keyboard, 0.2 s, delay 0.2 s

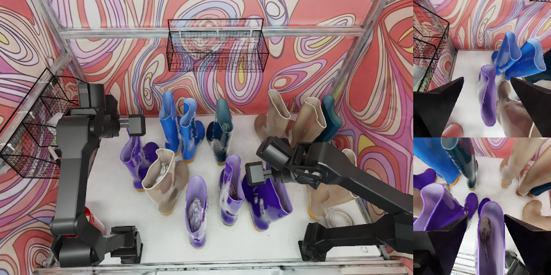R 187 606 380, -13 82 55, 98 3 18, 66. L -274 525 492, -2 71 71, 100 0 4, 86. Camera 874, -1 77 64, 100 1 0

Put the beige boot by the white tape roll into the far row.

R> d1 r14 s2 L> x1
